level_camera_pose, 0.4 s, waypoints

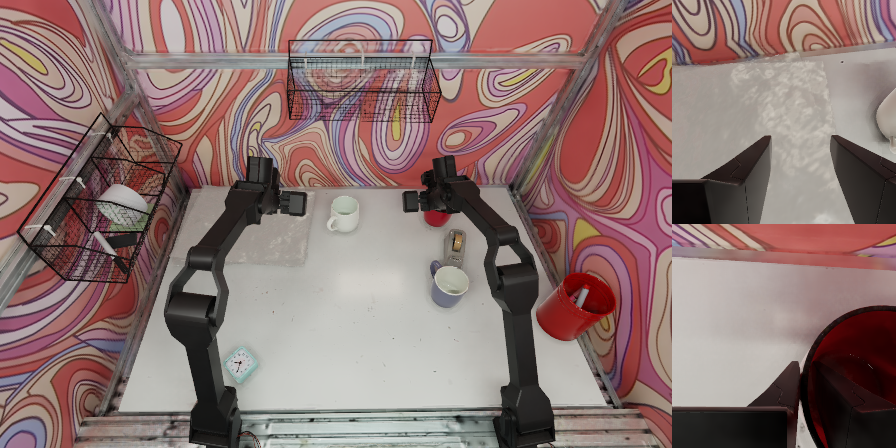R 282 786 747, -5 78 62, 100 0 8, 6. L -162 692 666, 10 70 71, 99 -1 -13, 35. Camera 865, 0 76 64, 100 0 0
R570696437495578562600500508006 L460673417510570571599499487035

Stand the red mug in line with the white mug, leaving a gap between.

R570696437495578562600500508035
